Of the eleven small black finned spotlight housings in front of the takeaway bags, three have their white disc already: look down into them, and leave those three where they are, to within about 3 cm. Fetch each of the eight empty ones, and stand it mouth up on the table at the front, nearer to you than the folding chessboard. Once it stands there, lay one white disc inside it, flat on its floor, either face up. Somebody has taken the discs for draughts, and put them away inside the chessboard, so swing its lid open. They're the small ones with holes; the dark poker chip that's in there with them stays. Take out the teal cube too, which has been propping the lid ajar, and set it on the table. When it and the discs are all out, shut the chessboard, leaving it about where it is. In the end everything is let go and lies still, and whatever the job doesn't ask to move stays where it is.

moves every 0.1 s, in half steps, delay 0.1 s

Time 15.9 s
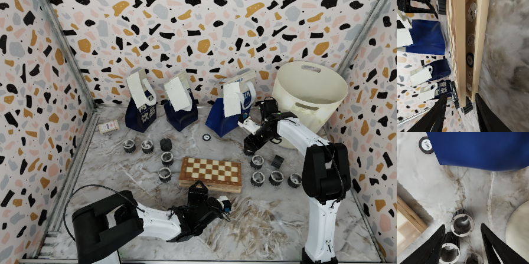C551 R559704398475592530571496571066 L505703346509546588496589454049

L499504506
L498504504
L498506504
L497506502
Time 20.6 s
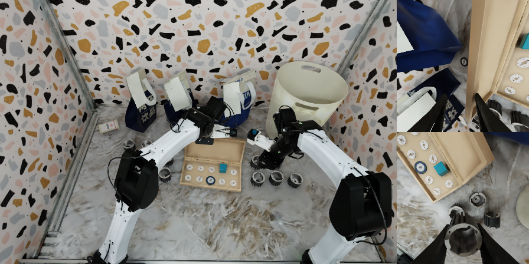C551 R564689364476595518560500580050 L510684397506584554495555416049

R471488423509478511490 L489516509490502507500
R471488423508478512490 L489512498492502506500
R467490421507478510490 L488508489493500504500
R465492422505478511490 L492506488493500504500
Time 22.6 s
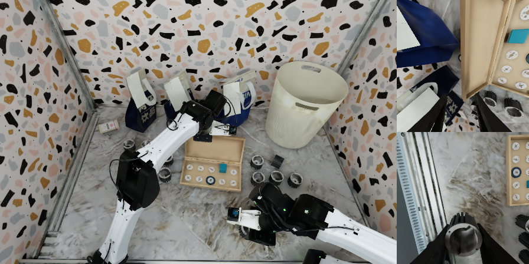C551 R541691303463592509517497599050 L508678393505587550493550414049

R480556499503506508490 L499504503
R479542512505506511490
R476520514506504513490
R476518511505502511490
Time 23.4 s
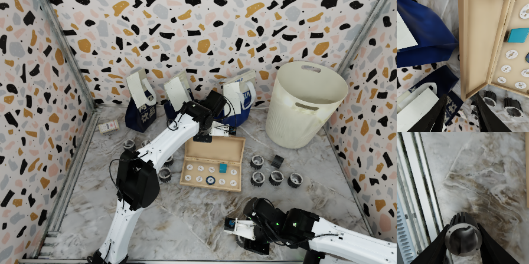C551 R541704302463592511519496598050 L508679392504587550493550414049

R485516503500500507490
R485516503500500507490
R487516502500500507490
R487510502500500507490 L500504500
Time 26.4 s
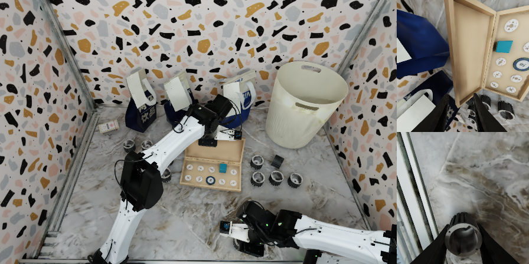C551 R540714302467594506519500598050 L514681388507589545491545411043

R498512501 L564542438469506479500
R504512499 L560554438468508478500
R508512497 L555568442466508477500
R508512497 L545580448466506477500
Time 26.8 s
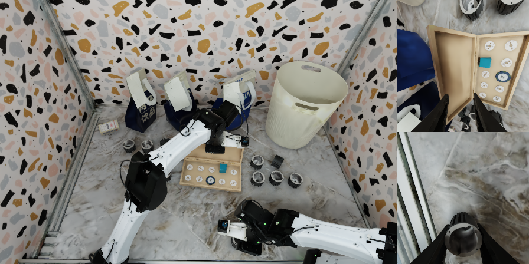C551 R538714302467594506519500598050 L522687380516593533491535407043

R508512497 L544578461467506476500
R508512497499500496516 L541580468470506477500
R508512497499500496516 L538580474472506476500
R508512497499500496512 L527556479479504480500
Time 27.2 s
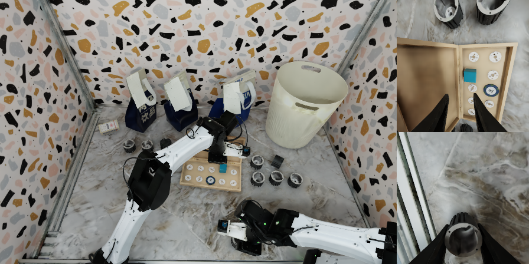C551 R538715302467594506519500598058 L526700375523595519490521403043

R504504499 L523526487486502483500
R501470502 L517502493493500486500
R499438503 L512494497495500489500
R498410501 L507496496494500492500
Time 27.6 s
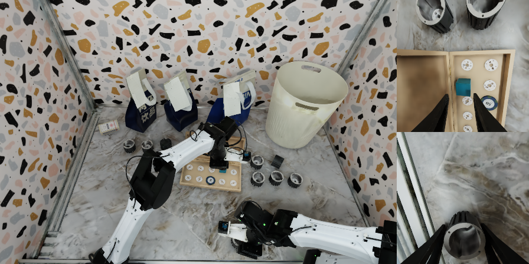C551 R540715302469595505519501598064 L529706373528595513489517402043

R502394511 L504496495494500494500
R517402511 L502496496496500493500
R529422507497502492500
R545450525497504492500
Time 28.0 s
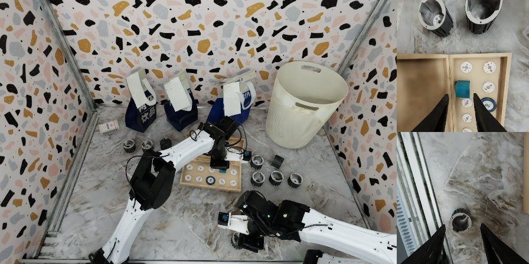C551 R537700305466594508520499598064 L530706372531595511490515402043

R557470542498506494500
R564484556499506496500 L500494500
R556484559502502499500 L500496500
R547482560504498502500 L500496500
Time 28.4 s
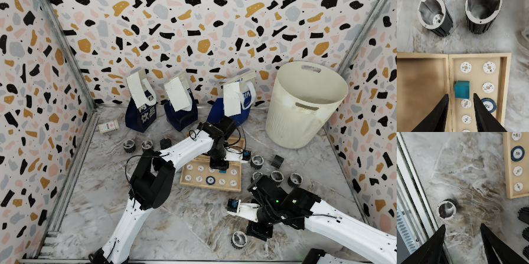C551 R546697313470595511528498596064 L530706372531594510490514402043

R544482562 L500494500
R542484563502494503500 L500492500
R542484563502494503500 L500492500
R541484562505496504500 L500492500
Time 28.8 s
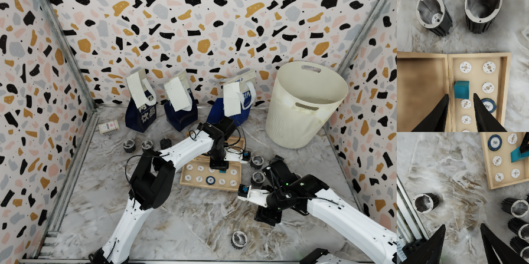C551 R555697324472595513532497595064 L530707372531594510490514401043

R539484563505496504500 L501492502
R539484565506496506500 L501492502
R539482570506496506500 L501492502
R540482572506498506500 L501492502
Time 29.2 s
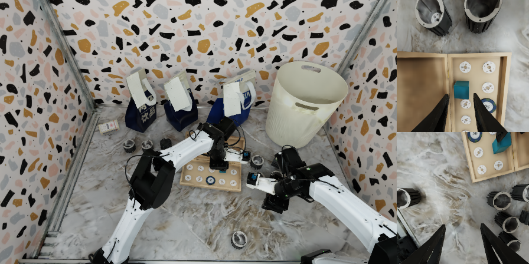C551 R563697334473595514535496594064 L530707372531595510490514401043

R540482574507498507500 L501492502
R540482574509498506500 L501492502
R540484574509500506500 L501494502
R540482574509500506500
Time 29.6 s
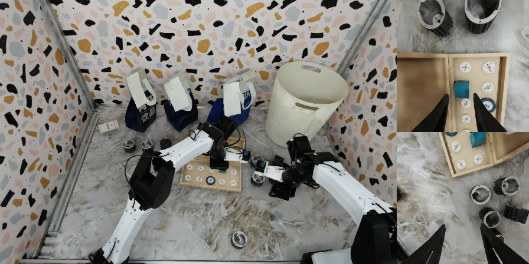C551 R571697346473595517538495592064 L530706372531594510490514402043

R541484576507500507500
R528484553506498506500
R523496545506498506500
R517504537504500507500
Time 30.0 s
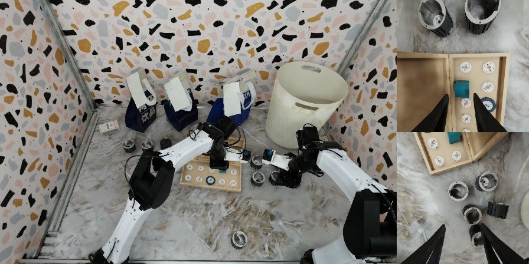C551 R578697356473594520540492591064 L530706372532594511490514402043

R521508539504502507500
R515502533504502507500
R507502524506498506500
R501504519506498506500
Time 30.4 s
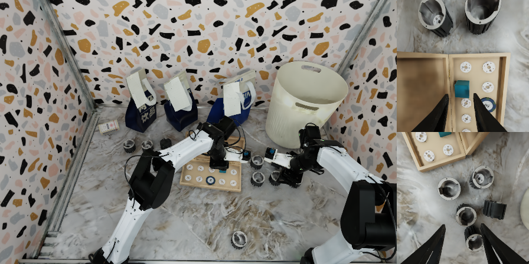C551 R581700360473594520541493591064 L530706372532594511490514402043

R500510514503498505500
R501514509
R502518503
R503520501
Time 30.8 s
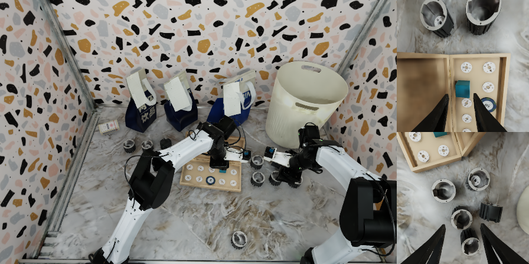C551 R581701362473594522541490591064 L530706372532594511490515402043

R502520499
R502518499
R501512497
R501506497
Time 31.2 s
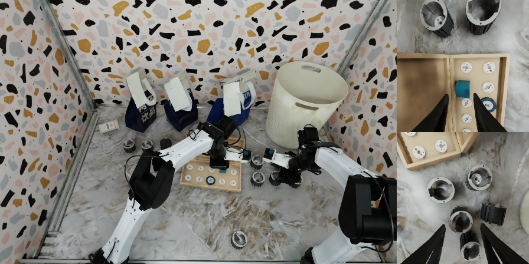C551 R582704363473594522541490591064 L530706373532594511490515402043

R501502497499500506500
R499502496497500507500
R498502494497500507500
R498502494497500507500
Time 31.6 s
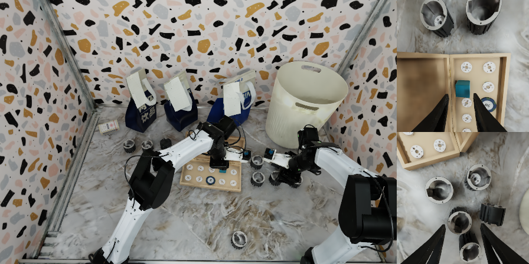C551 R582704363472593523541490591064 L530706373532594511490515402043

R498502494
R498502494
R498502494
R499502496
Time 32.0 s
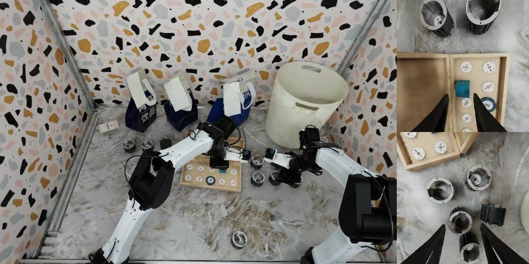C551 R582704363470593523541491591064 L530706372532594511490515402043

R499502496
hold
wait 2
R498520497494500502500 L498522504499500506500
R494540494486500504500 L497544507498498508500
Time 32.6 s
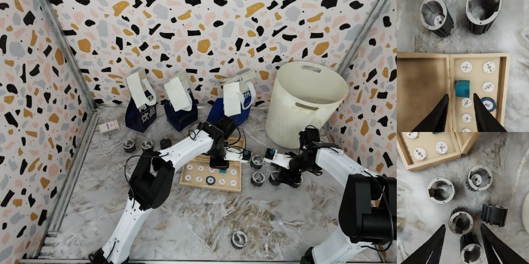C551 R582705363470593522541491591064 L530706373532594511490515402043

R494554494483500504500 L496562505497498509500
R498554497485500503500 L493582500492500510500
R499530503494500502500 L494576499492500510500
R499510506 L495560496493500507500
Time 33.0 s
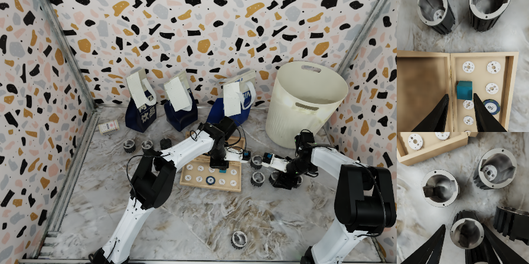C551 R581713360468594512541502591064 L530709374530595512490515402043

R499498510 L497544495494500506500
R498496508 L496536498495500503500
R498496508 L496536498495500503500
R498496508 L498536497495500503500
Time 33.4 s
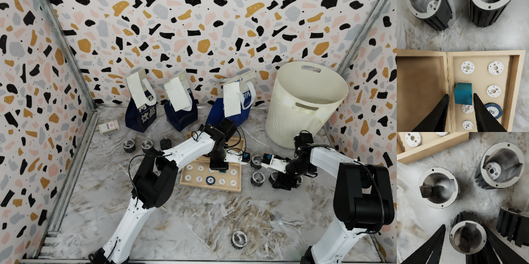C551 R581714360468594512541502591064 L529711374528595511490514401043

R500496507 L498534494
R499498506 L497526495
R501498504502500499471 L497514495497500502475
R499498503502500499471 L498508497498500501475
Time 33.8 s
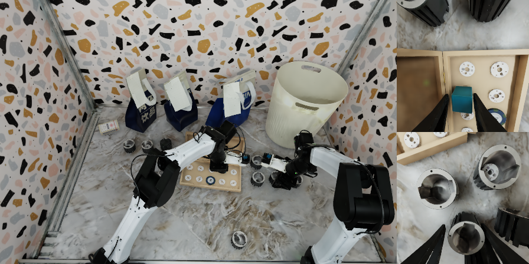C551 R581714361468594513541501591052 L530714374528595511490514401032

R500498500500500500485 L496508493497500502487
R500498500500500500487 L494508492497500502488
R500498500500500500487 L494508492497500502488
R500498500500500500487 L494508492497500502488
R500452500 L492464491496494501490
R499406503 L488420489493488500490
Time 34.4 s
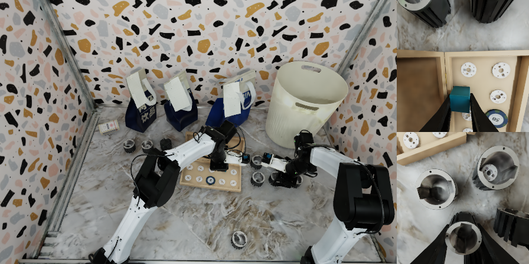C551 R581714361468594513541501591050 L530714374528595511490514401031

R496378501 L474416483493482497490
R491370497 L466414482497478495490
R486390478 L457426478500478493490
R465430454493502500490 L445430479503474491490
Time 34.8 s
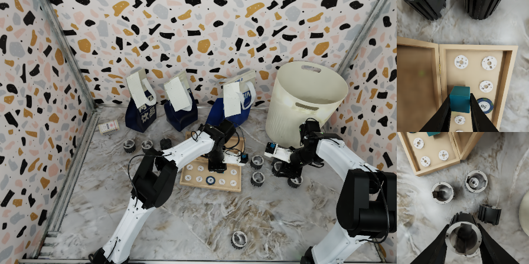C551 R581698364468593517541497591050 L525711370524597505496507400031

R442456438494504502490 L442434481507472488490
R431474428496506501490 L438438483510470486490
R431486426496510501490 L442440488512470485490
R438492436498514501490 L443444490513470487490
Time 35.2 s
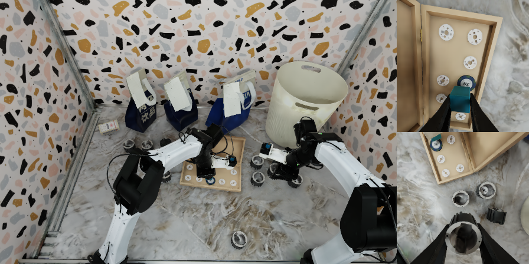C551 R572691355466593515540500592050 L513709362521598503508502400031

R440496442500514500490 L444446492513470487490
R440494449504516499490 L442448488513472487490
R438492454506516498490 L439450488513472487490
R440492456507518500490 L437452489513470487490
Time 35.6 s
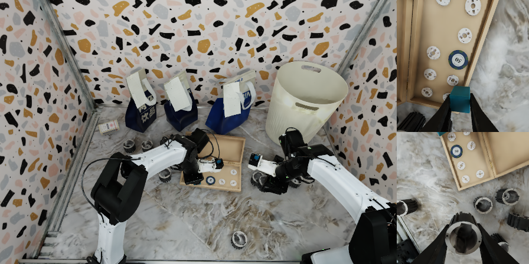C551 R561692343466593512541503591050 L501708355521598505521500402031

R441492458507518500490 L439454488512470489490
R442492459508520502490 L439458488512472489490
R440492461508520502490 L438460486511472491490
R440492463508522502490 L434462484511472491490
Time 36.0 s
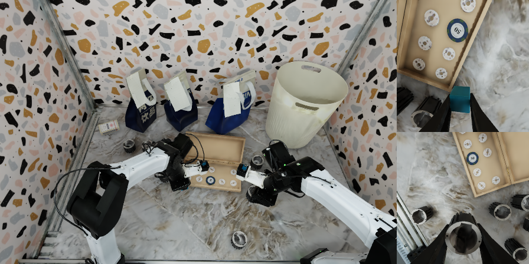C551 R550692333466593513544503590050 L488707349521597507535499406031

R438492464508522502490 L434462484511472491490
R438492464509522503490 L438472483511472491490
R438490464509522503490 L441482484509472492490
R440502468511524505490 L461510492509480492490
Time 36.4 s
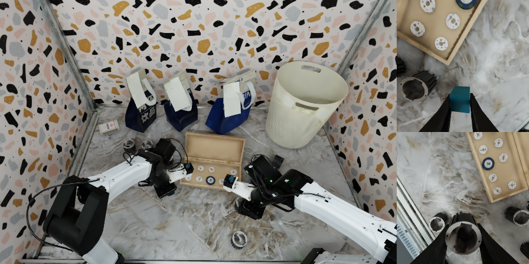C551 R539692323467593514546503589050 L476707343521597509548498412031

R442514474511524505490 L481532503512488492490
R459540489511522505490 L498534516513494491490
R471558503511520505490 L508524526516496492490
R482574517511516505490 L513512534516496492490
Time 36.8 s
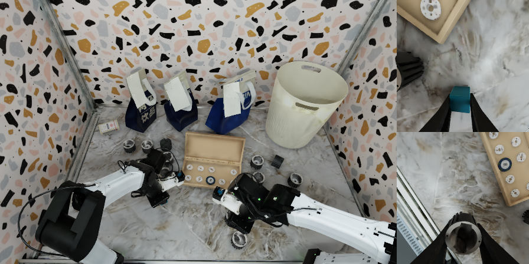C551 R532697315468594515550503587050 L471714339520597510553497415030

R482576524512512507490 L509518528511498495490
R479544526514508510490 L505516518507498496490
R474512529515506512490 L502514511
R473488528516504513490 L499514506
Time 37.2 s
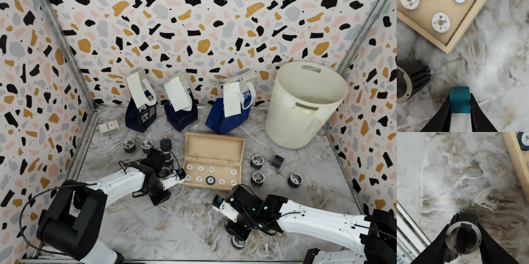C551 R533710314471594515554503584050 L472715342523596515553501415029

R478486524514504510490 L497514502
R484490520512504507490 L497514499498498501514
R489492517511504505490 L496514498498498501514
R492494513509502503490 L494510499498498501511
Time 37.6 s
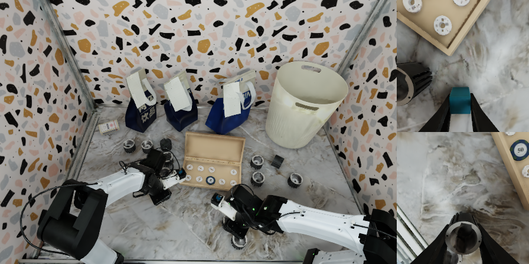C551 R530709316468593519554502584050 L473716342524596515553500415036

R500500500500500500490 L500500500500500500500
R500500500500500500490
L500498500
L500496500
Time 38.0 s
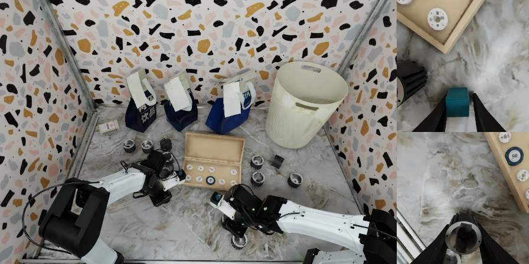C551 R530708317467592521555501584050 L472717342523596514553499415041

L499494498
L499492498
L499490498
L499490498
L498448504503498501500
L498404508504496499500
L497366517506496498500
L500342529511498498500
L493376543512492497500
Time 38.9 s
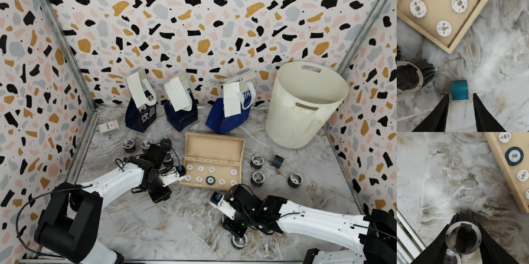C551 R530708317467592521555501584050 L473707343523596513553499415042

L486420550511486495500
L481460561512482492523
L483474576513480491523
L496474565515486490513
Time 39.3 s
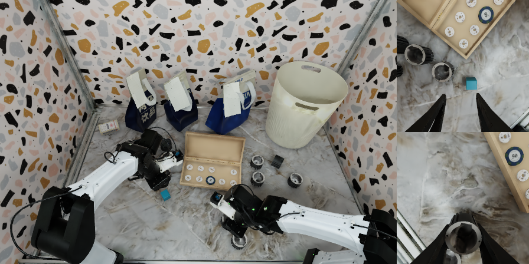C551 R530708317467592521555501584050 L470697350524596518558501418058

L502478568519488489500
L506482566521490488500
L505488569520488487500
L504482557518490488500
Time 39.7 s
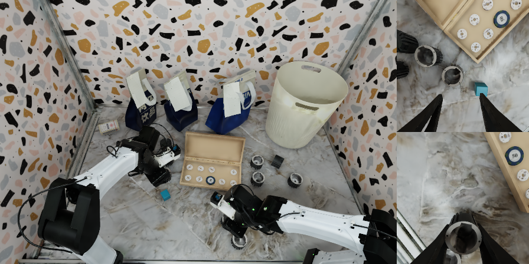C551 R530708317467592521555501584050 L469700356524595521562502422064

L508484545518494491500
L509486535516496492500
L509492528513498491500
L506498523510498493500
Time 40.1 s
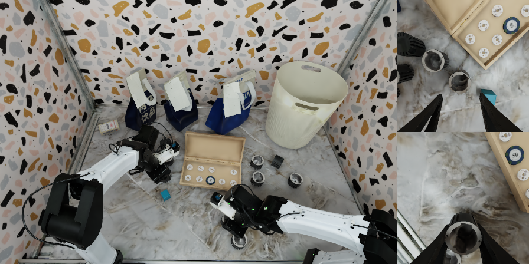C551 R530709317467592521555501584050 L469701361525594525564504424064

L506498523510498493500
L506496523510498493500
L506496523510498493500
L504492521510498493500
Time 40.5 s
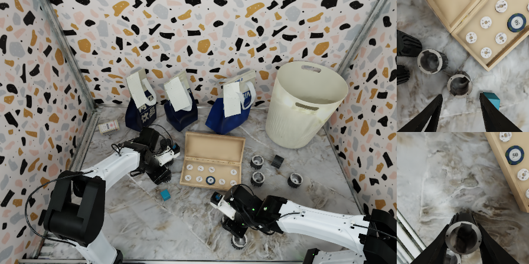C551 R530709317467592521555501584050 L469705361525593525565503424064

L504486521510498493500
L506482520510498493500
L506480520510498493500
L505480518508498494500
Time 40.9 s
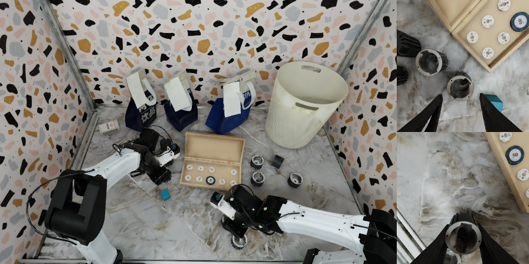C551 R530709317467592521555501584050 L469706362525593526565504424064

L506480516508498494500
L504482514507498496500
L503482512507498496500
L502484511505500497500
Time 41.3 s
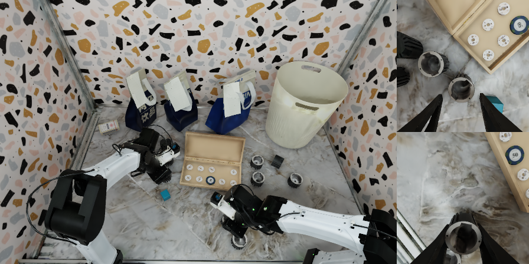C551 R530709317467592521555501584050 L469705362526593527565504424064

L501486509
L502486506
L502486506
L502488506
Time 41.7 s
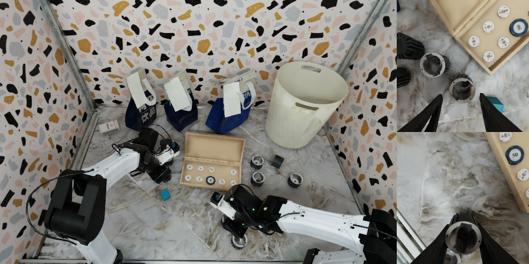C551 R530709317467592521555501584050 L469705363527592528565503424064

L501492502
L500496500
hold
hold
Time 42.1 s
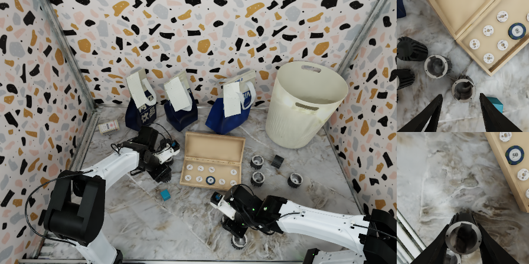C551 R530709317467592521555501584050 L470703364528592529565504425064

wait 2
R500518500497500495490 L506524498494500499500
R500538500493500490490 L509548499489500498500
R500546500492500488490 L509562499487500499500
R497540502494500492490 L507574496484500501500
R493518504 L503558493487500502500
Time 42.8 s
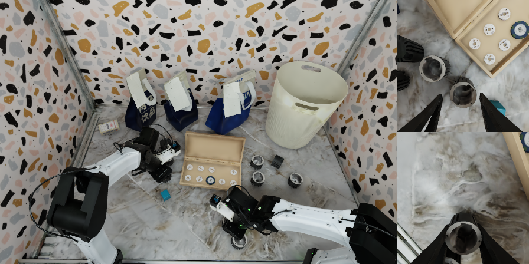C551 R531714316472594517555501584050 L470707364528592527565502424064

R497514502 L503538493491500501500
R502514499 L502526492493500500500
R503514498 L502524492493500500500
R503514498 L502524492493500500500
